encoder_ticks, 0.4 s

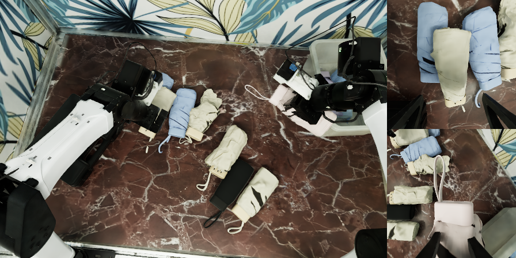R joints 3 111 108 -67 -23 -54, 440 -215 188, 27 42 -87, 87 -50 3, 31. L joints -19 110 86 -46 1 4, 418 160 83, 30 -12 -95, -39 -92 0, 93. Camera 149 4 764, 32 3 -95, 9 -100 0
2081,3311,3272,1288,1781,1435,31,1835,3304,3023,1530,2062,2089,93

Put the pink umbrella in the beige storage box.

2003,3298,3313,1370,1793,1550,0,1835,3304,3023,1530,2062,2089,94
